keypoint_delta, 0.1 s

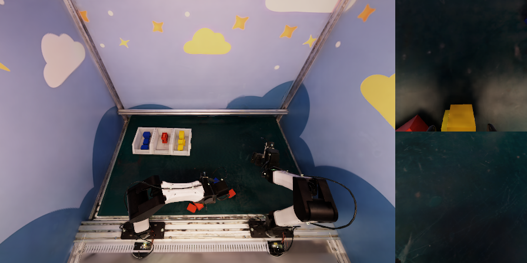R 393 846 486, 20 62 76, 97 1 -26, 97. L 33 876 263, -1 96 27, 100 1 1, 40. Camera 908, 0 78 63, 100 0 0

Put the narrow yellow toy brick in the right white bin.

R500500500500499500500500500 L500500500460500500540500500
